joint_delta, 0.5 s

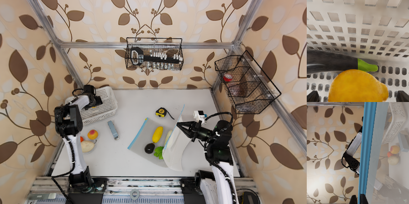R joints -9 38 33 -1 -73 84, 208 -176 314, 44 90 -3, -1 -3 -100, 3. L joints 8 132 100 -30 -11 -19, 543 414 41, 45 26 -86, 49 -87 -1, 84. Camera -114 -57 882, 63 1 -78, 0 -100 -1

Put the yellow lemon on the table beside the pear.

R500500500500500500497 L504524514521503503501
